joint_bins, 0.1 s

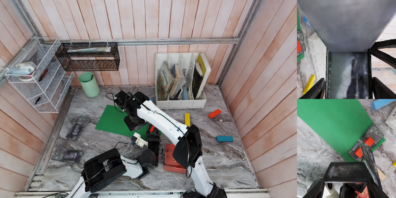R joints 44 122 125 -83 12 14, 344 -26 185, 26 -4 -96, 45 -88 16, 65. L joints -66 133 64 82 -55 -85, 330 -107 151, 97 -18 13, -11 13 99, 75. Camera -77 -55 889, 63 -4 -78, -9 -100 -2

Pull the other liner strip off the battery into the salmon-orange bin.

128 128 127 129 127 128 121 128 128 128 128 129 128 163
